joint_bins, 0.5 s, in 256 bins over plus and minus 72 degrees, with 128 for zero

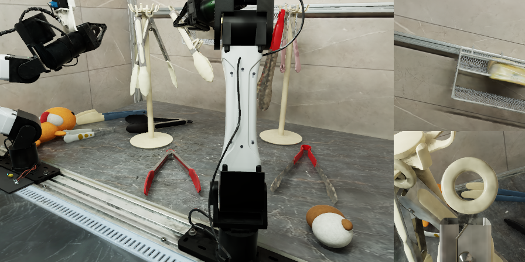R joints 29 113 125 -51 -55 -18, 357 47 363, 0 94 -35, 96 -9 -25, 25. L joints -31 29 20 34 -32 0, 253 258 351, 94 5 35, -3 -97 22, 25. Camera -374 -458 372, 80 49 -34, 53 -85 0

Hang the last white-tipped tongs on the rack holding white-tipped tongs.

128 127 126 129 128 129 0 176 165 171 73 177 132 114
